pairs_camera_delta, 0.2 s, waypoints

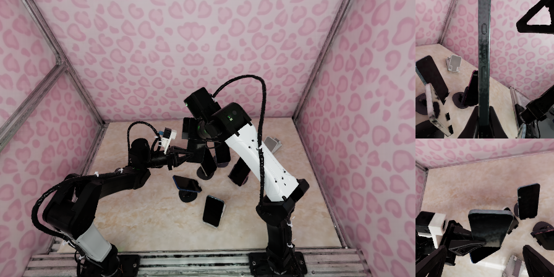R -28 -22 709, -25 6 97, 97 9 24, 90. L -68 61 797, 98 -14 12, 16 32 -93, 8. Camera 882, -2 -64 -77

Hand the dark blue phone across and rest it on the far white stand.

R: position x=+2 y=+3 z=+3 rotation rx=-0.5 ry=+1.7 rz=+0.5 grip=+1 | L: position x=+0 y=+0 z=+0 grip=-8
